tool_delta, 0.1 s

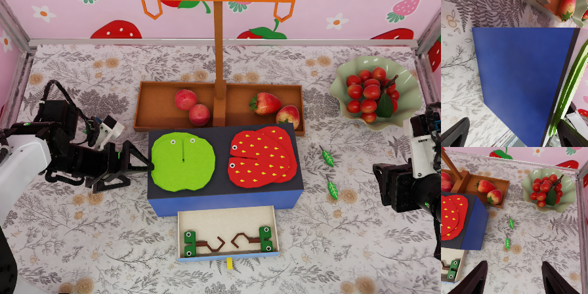R 298 601 245, -12 71 70, 98 -1 17, 62. L -190 749 293, 75 66 3, 66 -75 7, 96. Camera 867, -1 90 43, 100 1 0

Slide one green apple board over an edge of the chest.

R500500500500500500499 L500539520493502504499
